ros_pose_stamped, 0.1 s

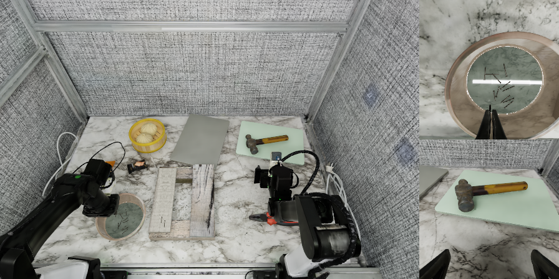R 386 -307 74, 90 -7 -42, -6 -100 5, 92. L 205 282 82, 12 0 -99, 1 -100 0, 0. Camera -131 -64 872, 64 0 -77, 0 -100 0
right_pose: {position: {x: 0.3856, y: -0.3071, z: 0.0742}, orientation: {x: 0.843, y: -0.013, z: 0.537, w: 0.036}}
right_gripper: {position: 0.0920}
left_pose: {position: {x: 0.2048, y: 0.2823, z: 0.0816}, orientation: {x: -0.998, y: -0.006, z: -0.060, w: 0.001}}
left_gripper: {position: 0.0004}

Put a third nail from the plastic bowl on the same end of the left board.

right_pose: {position: {x: 0.3856, y: -0.3071, z: 0.0743}, orientation: {x: 0.843, y: -0.013, z: 0.537, w: 0.036}}
left_pose: {position: {x: 0.2049, y: 0.2823, z: 0.0818}, orientation: {x: -0.998, y: -0.006, z: -0.060, w: 0.001}}
left_gripper: {position: 0.0000}
